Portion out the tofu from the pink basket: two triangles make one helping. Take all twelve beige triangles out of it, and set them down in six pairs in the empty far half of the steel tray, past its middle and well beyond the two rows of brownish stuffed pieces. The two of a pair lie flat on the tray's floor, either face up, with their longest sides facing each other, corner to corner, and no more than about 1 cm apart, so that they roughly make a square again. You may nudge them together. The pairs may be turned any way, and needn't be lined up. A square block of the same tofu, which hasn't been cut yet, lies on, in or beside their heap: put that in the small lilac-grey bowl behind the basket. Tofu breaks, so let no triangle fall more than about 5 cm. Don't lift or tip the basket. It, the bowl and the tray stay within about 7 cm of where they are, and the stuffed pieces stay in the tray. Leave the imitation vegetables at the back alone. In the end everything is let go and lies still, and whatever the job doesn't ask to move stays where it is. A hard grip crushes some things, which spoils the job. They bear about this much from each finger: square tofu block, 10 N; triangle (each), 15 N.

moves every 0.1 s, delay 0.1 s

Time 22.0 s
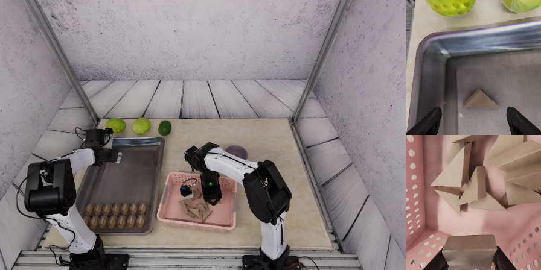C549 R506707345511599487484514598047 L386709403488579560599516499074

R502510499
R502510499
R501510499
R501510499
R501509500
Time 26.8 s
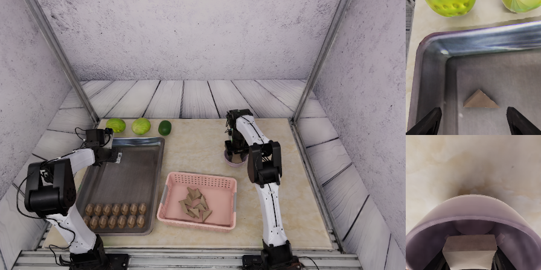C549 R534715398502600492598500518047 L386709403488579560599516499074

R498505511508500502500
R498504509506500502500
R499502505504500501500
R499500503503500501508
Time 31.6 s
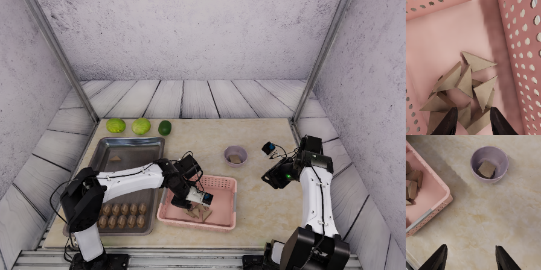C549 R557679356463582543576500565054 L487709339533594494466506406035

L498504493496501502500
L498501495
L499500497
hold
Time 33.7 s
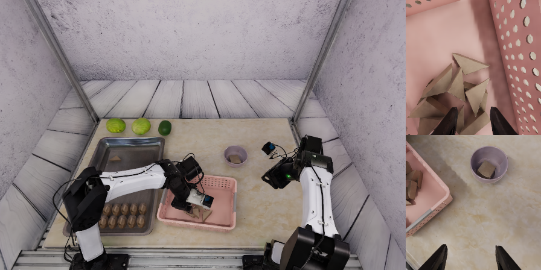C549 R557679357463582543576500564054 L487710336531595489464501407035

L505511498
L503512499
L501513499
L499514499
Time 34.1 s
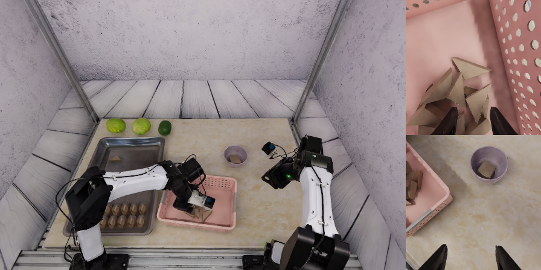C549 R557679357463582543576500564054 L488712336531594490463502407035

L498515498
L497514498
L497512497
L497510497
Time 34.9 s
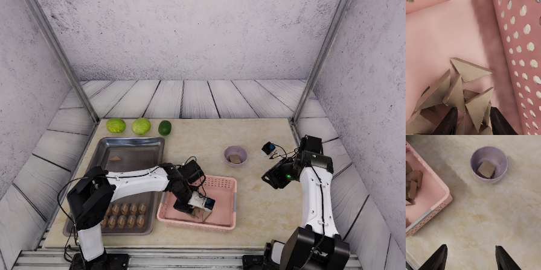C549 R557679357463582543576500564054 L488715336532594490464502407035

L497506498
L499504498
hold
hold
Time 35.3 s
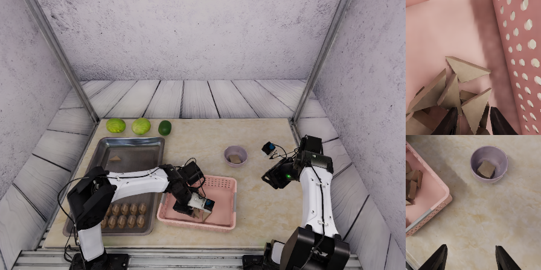C549 R557679357463582543576500564054 L488716336531594490464502407035

hold
hold
hold
L499500501501500500486
L499500501501500500486
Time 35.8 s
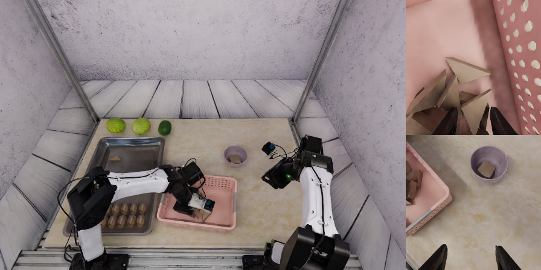C549 R557679357463582543576500564054 L488716335531594490464502407032

L499500501501500500493
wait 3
L499495500
L499491500
L499479500
L499467501
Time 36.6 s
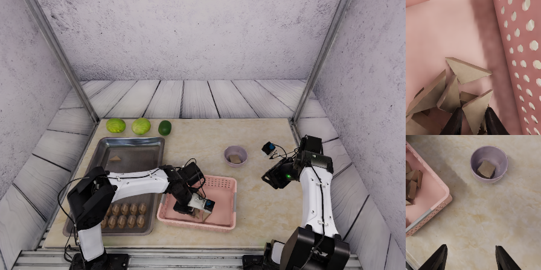C549 R557679357463582543576500564054 L488716336531594490464502407024

L500462501
L502460501
L502468501501501497500
L502476501
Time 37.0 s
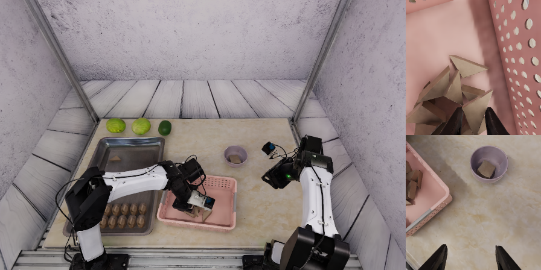C549 R557679357463582543576500564054 L487710336530595490465501406024

L502483500
L503484501501501497500
L504484502502501496500
L505483503502501496500
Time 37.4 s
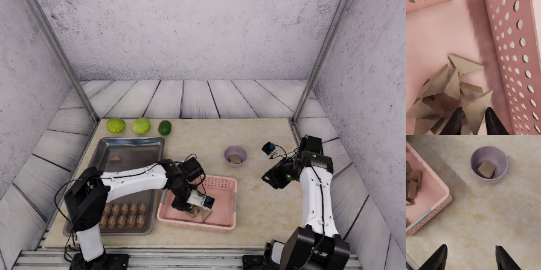C549 R557679357463582543576500564054 L486710335528595489465499406024

L505484502502501496500
L505488501502501497500
L502494500
hold
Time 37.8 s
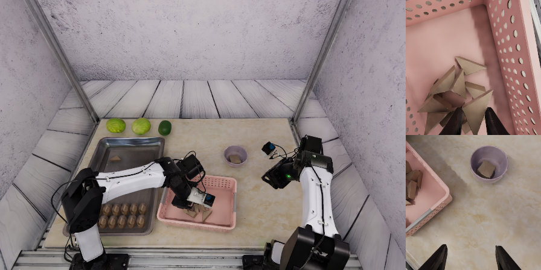C549 R557679357463582543576500564054 L488705336531595491464503407024

hold
hold
hold
L494494506499498500500
L487487512499497500500
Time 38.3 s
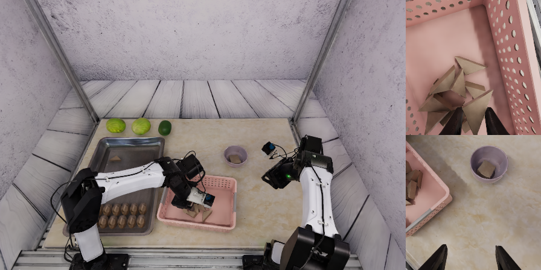C549 R557679357463582543576500564054 L487705336531595491464502407024

L472475526499493500500
L457464538499490500500
L445468546499489500500
L438478547498490501500
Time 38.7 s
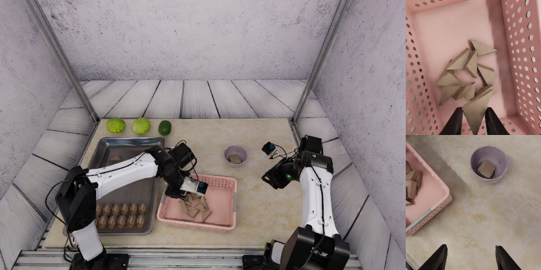C549 R557679357463582543576500564054 L479698346532595494472503404024

L434493545497491502500
L434501545496492502500
L436506547495493501500
L438511549495493501500
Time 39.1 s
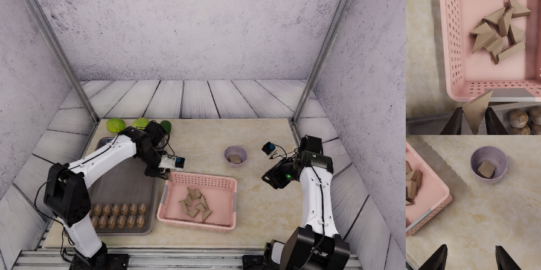C549 R557679357463582543576500564054 L458691365533594501488505401024

L440522548494493501500
L441529545494493501500
L443535545494493500500
L443538546494492499500
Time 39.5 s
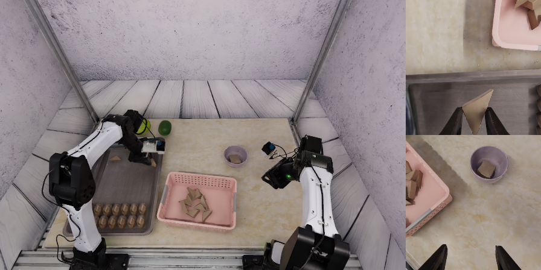C549 R557679357463582543576500564054 L434696385532595504501504400023

L443539547495491498500
L443540546495491498500
L451538537495493498500
L460537528494494498500
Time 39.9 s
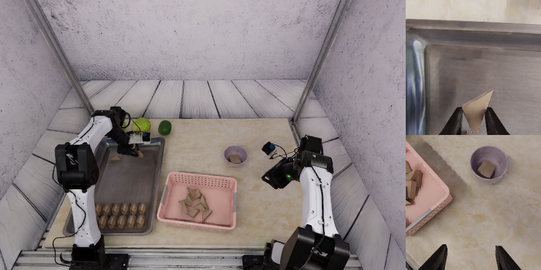C549 R557679357463582543576500564054 L417704401531595508512504401024

L475535511494497498500
L486533500494499497500
L495533493494501497500
L499535494495501497500
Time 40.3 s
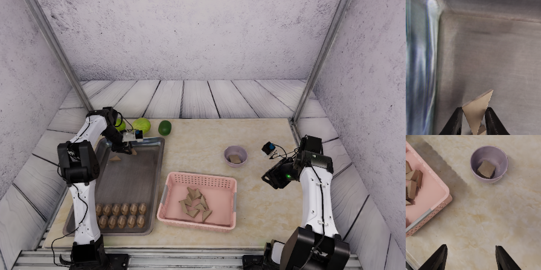C549 R557679357463582543576500564054 L408710408531595509516504401023

L500536493494500498500
L500533494494500498500
L499528495495499498500
L500524495495499498500
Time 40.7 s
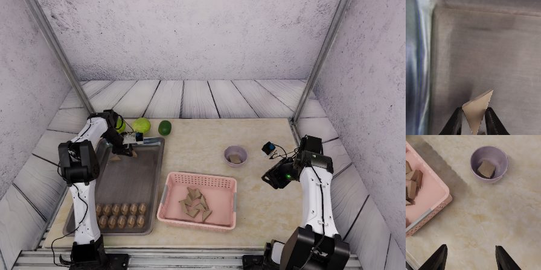C549 R557679357463582543576500564054 L407714408531595508515503401023

L500522493495499498500
L500521493495499498500
L500521492494499498500
L500519493494499498500
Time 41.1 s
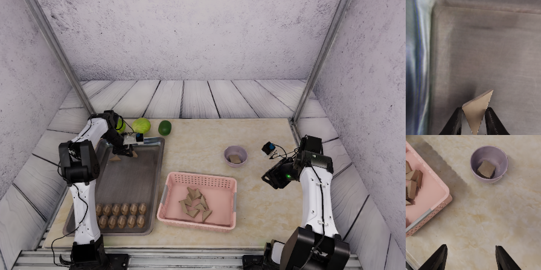C549 R557679357463582543576500564054 L407715408531595508515504401023

L499517494495499498515
L499513495496499499515
L500506496498500499509
L500501499
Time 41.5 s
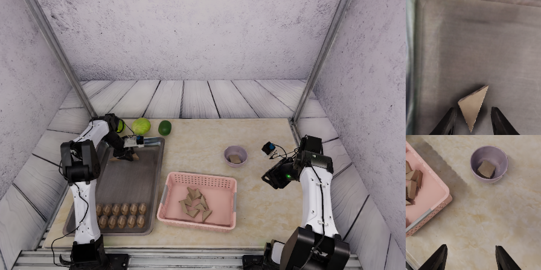C549 R557679357463582543576500564054 L407720406533594504516499401038

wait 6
L500499502
L499497503
L499490504
L499482505
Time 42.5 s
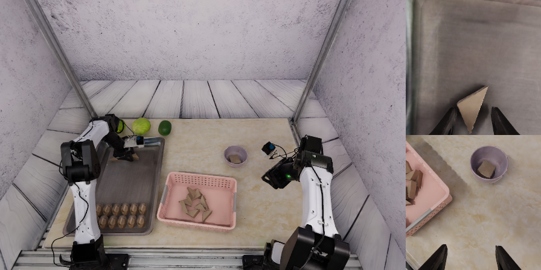C549 R557679357463582543576500564054 L407720406533594504515499401038

L502472501500498501500
L505466495498496501500
L520466478494487502500
L533461466493478503500
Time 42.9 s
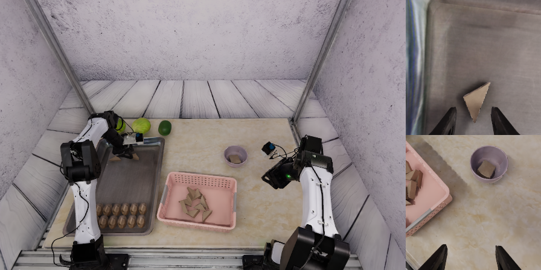C549 R557679357463582543576500564054 L408715406533594503519496402038

L548457453493468505500
L556453454495462507500
L557456457497456508494
L553462460497452508494
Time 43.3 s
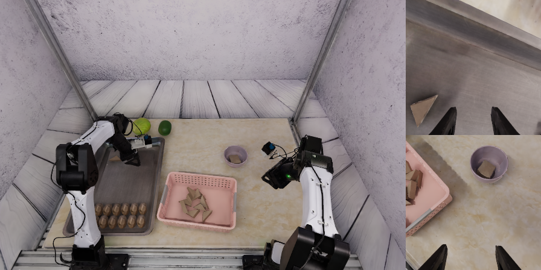C549 R557679357463582543576500564054 L423707389530595498541486410037

L550470458496449508500
L549472457497448508500
L549477455498447508500
L550481455499446507500
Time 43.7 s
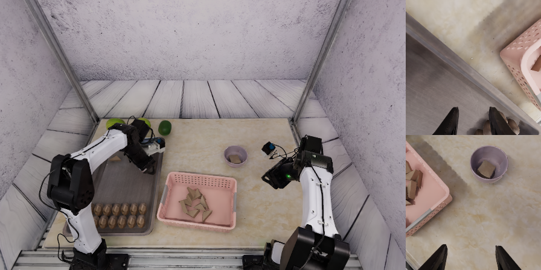C549 R557679357463582543576500564054 L443700371522598500574484434033

L549486455500445506500
L549489455501444506500
L548491456502443505500
L547493458504443505500
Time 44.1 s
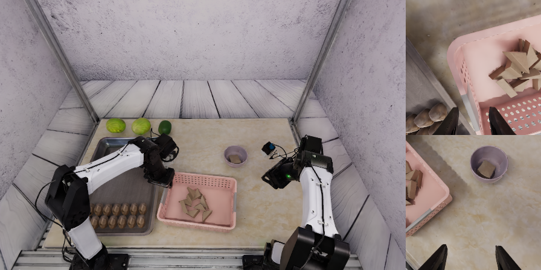C549 R557679357463582543576500564054 L462699352513599501595488471033

L536507467505444504500
L527521478506445504500
L515531492506455504500
L506536502506465504500
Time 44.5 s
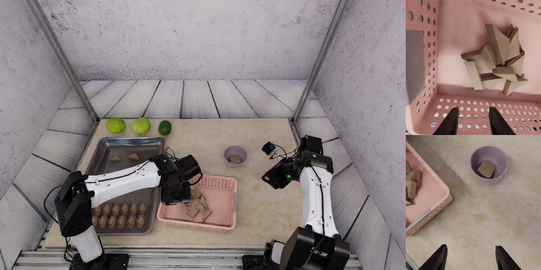C549 R557679357463582543576500564054 L476702338507600504599493515033

L503523507507477502500
L503511509508486500500
L504501510508492499500
L502498509508495500500
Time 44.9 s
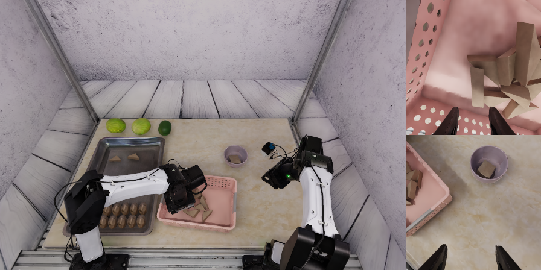C549 R557679357463582543576500564054 L477711337503600505593495537033

L500498507507497501500
L499498506506498502500
L498497506506498502500
L498497506506498502500
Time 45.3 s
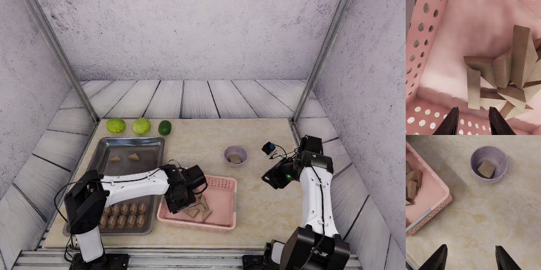C549 R557679357463582543576500564054 L478712338504600507592494539033

L498497505505499502500
L499497504504499501500
L499498502
L500498501
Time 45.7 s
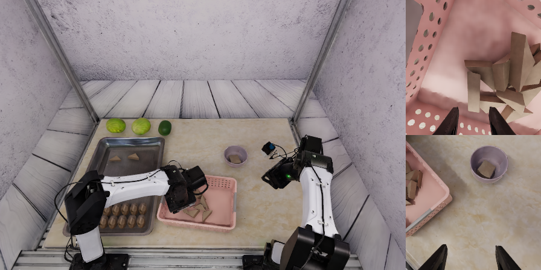C549 R557679357463582543576500564054 L477711339502599511592494540033

L500498500
L500498500
L500498499
L500498500
L500498500
L501498500
L501498500
L501498500
L501500500
L502502499
